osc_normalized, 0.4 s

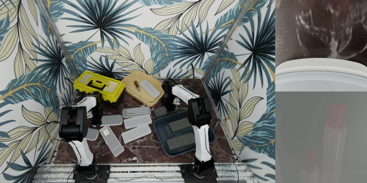R 400 -173 19, -10 5 -99, -93 -35 7, 67. L 313 320 16, -7 7 -100, 100 7 -6, 73. Camera -112 54 883, 63 -1 -78, -1 -100 1

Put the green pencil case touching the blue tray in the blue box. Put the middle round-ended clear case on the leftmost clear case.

[-0.061, -0.017, 0.128, -0.006, 0.055, 0.001, 0.14, -0.063, 0.010, 0.144, 0.014, 0.068, -0.003, 0.02]
